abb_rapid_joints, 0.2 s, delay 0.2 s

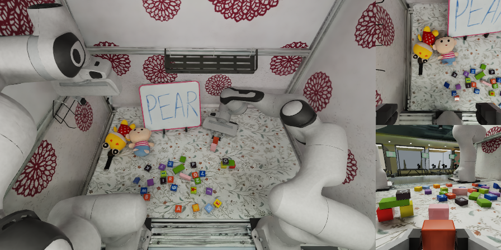R joints -25 76 48 -79 -3 76 -89, 468 -108 53, -90 35 -25, 36 93 -1, 30. L joints 4 -40 5 -136 3 96 52, 331 374 466, 0 0 -100, 1 -100 0, 78. Camera -125 62 888, 64 -1 -77, 0 -100 0
T_ROB_R: MoveAbsJ [-24.7,75.7,47.5,-78.6,-2.9,76.1,-88.9], vmax, fine, tool0;
T_ROB_R: g_MoveTo 29.6;
T_ROB_L: MoveAbsJ [4.4,-40.2,5.5,-136.4,3.4,96.0,52.4], vmax, fine, tool0;
T_ROB_L: g_MoveTo 77.9;

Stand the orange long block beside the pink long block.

T_ROB_R: MoveAbsJ [-25.4,75.2,47.4,-79.8,-2.6,77.7,-89.0], vmax, fine, tool0;
T_ROB_R: g_MoveTo 18.7;
T_ROB_L: g_MoveTo 78.0;
